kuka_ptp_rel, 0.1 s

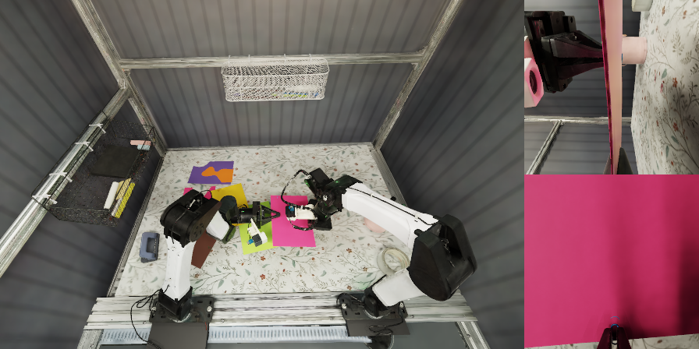R joints 28 90 65 -59 -9 -56, 244 -135 111, 2 20 -98, 100 -6 1, 6. L joints -27 124 39 84 62 89, 288 -14 103, 1 -100 -2, -3 1 -100, 1. Camera -79 23 821, 62 2 -79, -1 -100 -3

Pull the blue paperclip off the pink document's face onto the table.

R: PTP_REL {A1 -1.70, A2 -0.90, A3 -0.85, A4 -0.17, A5 -0.55, A6 -1.73}
R: GRIP(0.9)
L: PTP_REL {A1 -0.08, A2 0.04, A3 0.04, A4 -0.04, A5 -0.04, A6 0.00}
L: GRIP(0.0)
